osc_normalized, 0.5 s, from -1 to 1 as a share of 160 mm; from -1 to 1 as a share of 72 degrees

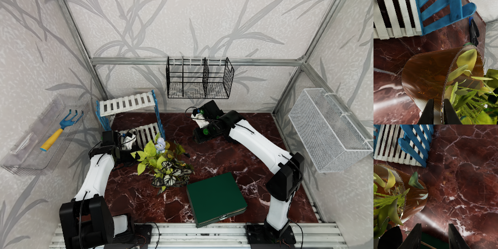R 356 6 227, 30 43 -85, 51 -83 -24, 35. L 293 249 165, 42 -61 -67, 7 -72 69, 13. Camera -123 59 883, 65 0 -76, 0 -100 1

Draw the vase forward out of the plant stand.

[-0.041, 0.363, -0.162, 0.002, 0.002, 0.002, 0.28, 0.061, 0.172, 0.170, 0.015, -0.028, -0.036, 0.41]
